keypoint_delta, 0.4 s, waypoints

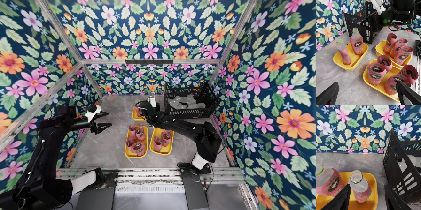R -40 553 464, 0 36 93, 100 0 0, 53. L -300 503 302, 79 42 45, 51 -3 -86, 85. Camera 803, 0 78 63, 100 0 0

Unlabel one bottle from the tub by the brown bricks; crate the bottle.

R475503497508511499517511490 L499493497507488488510494500
